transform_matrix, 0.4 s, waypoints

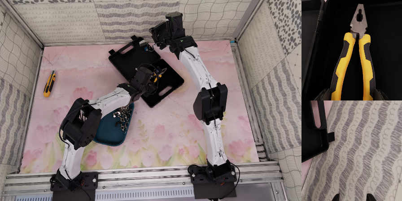R 625 -68 217, 70 51 -51, 41 29 86, 31. L 458 -41 46, 61 -32 -72, -70 -65 -31, 52. Camera -8 -29 924, 38 -2 -92, -5 -100 0
right matrix: -0.585 0.411 0.699 0.625 0.811 0.295 0.505 -0.068 0.002 0.863 -0.506 0.217; gripper: 0.031
left matrix: 0.372 -0.696 0.615 0.458 -0.691 -0.649 -0.317 -0.041 0.619 -0.307 -0.723 0.046; gripper: 0.052

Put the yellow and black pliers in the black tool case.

right matrix: -0.584 0.415 0.698 0.625 0.812 0.293 0.505 -0.068 0.005 0.862 -0.508 0.217
left matrix: 0.352 -0.660 0.663 0.469 -0.681 -0.667 -0.303 -0.037 0.642 -0.345 -0.684 0.031; gripper: 0.034
